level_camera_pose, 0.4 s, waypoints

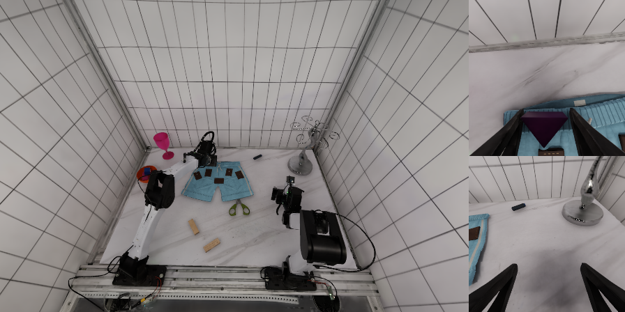R 253 813 502, 7 45 89, 100 3 -9, 93. L -160 844 728, 6 77 63, 100 0 -9, 64. Camera 880, 0 74 67, 100 1 0
R563703375507545589600503491093 L460711432506577563600500491064

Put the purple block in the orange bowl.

R563703376 L459711433504577563600500494023
